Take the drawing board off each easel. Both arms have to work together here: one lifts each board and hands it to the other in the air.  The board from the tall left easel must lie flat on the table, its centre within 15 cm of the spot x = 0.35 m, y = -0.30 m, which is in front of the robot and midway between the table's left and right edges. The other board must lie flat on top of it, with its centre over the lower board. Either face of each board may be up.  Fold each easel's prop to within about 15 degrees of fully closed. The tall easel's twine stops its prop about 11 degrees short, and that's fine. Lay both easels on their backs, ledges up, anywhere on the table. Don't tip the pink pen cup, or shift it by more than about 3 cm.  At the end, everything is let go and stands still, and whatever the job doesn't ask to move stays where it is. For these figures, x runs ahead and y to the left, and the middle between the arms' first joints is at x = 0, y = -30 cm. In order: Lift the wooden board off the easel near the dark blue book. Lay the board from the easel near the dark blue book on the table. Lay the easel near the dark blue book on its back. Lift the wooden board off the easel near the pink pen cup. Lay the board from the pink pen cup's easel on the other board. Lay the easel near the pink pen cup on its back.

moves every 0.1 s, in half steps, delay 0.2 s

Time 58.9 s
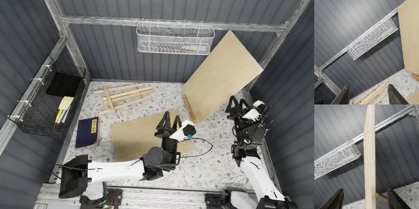C555 R589655364500477597586549512060 L513644334513485598582557498046

R496498498
R496496498
R496496498
R498498498
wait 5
R511486523504492498500
R525476549508486496500
R530470556510484495500
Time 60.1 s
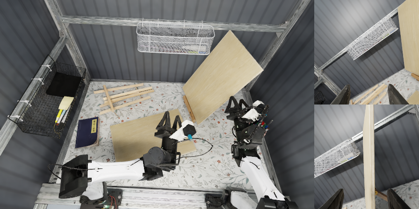C555 R589655364498478597586549513060 L513644334513485598582557498046

R514464563510484497500
R496456564512484499500
R491460551510488499500
R493470551506494500500
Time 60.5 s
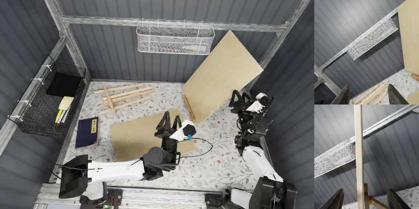C555 R593653375492476597586547518060 L513644334513485598582557498046

R491476553
R492476561
R490484561
R494496540498502502460
